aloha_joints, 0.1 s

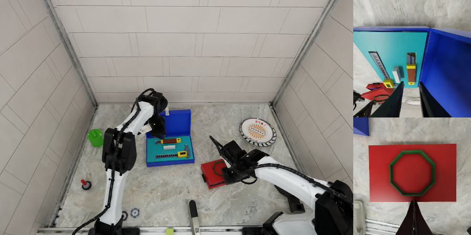R joints 33 78 48 -49 4 18, 219 -177 76, 19 5 -98, 26 -97 0, 0. L joints -17 130 120 -74 11 -113, 432 131 102, 2 -21 -98, 100 8 0, 30. Camera -122 66 886, 65 -1 -76, -1 -100 1
[-0.290, 2.277, 2.091, -1.296, 0.190, -1.971, 0.34, 0.580, 1.357, 0.844, -0.861, 0.063, 0.315, 0.00]

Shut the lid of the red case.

[-0.290, 2.277, 2.091, -1.296, 0.190, -1.971, 0.33, 0.596, 1.377, 0.793, -0.787, 0.062, 0.331, 0.00]
